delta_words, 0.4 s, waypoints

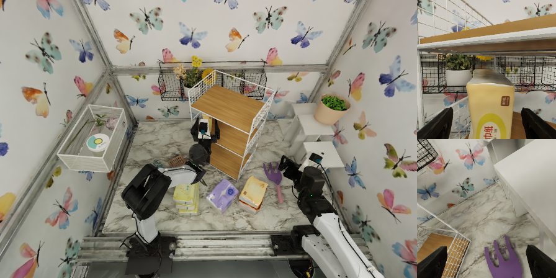R 374 682 418, 10 32 94, 88 41 -24, 89. L -12 560 559, 8 -32 95, 100 -1 -9, 74. Camera 878, -1 77 63, 100 1 0

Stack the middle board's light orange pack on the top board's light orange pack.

R right 0 L right 5 down 10 away 16 tipnear 2 cw 1 tipleft 1 close 15
